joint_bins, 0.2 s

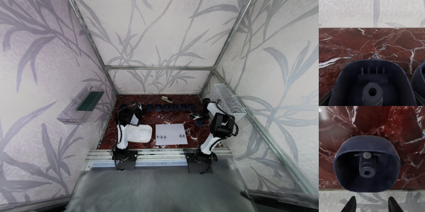R joints -12 105 78 -59 11 -107, 339 -406 94, 4 -20 -98, 100 9 3, 38. L joints -11 124 42 63 -15 -4, 484 247 43, 95 6 -31, 6 -100 -1, 90. Camera -140 32 867, 63 0 -78, 3 -100 2

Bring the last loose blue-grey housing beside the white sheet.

128 131 119 139 128 128 104 126 115 111 132 126 127 244
